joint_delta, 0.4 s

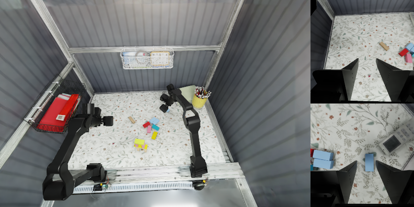R joints 12 134 115 -53 -13 -36, 505 -156 64, 24 29 -93, 77 -64 0, 46. L joints -2 66 62 -51 0 0, 297 293 210, 57 -2 -82, -4 -100 0, 44. Camera -129 -53 892, 63 -1 -78, -4 -100 -2

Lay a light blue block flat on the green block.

R483516509507498489499 L500500500500500500501
